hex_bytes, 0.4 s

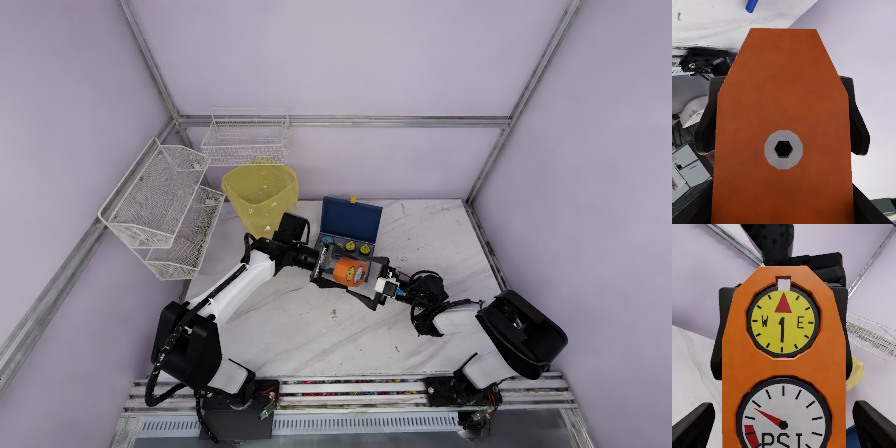R 67 666 373, -95 -18 27, 32 -54 78, 93. L 40 637 365, 94 27 -20, 32 -55 78, 68. Camera 901, 1 77 64, 100 -2 0

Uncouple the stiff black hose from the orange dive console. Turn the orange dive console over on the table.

7F57F984F800800800000800800800800800800B64
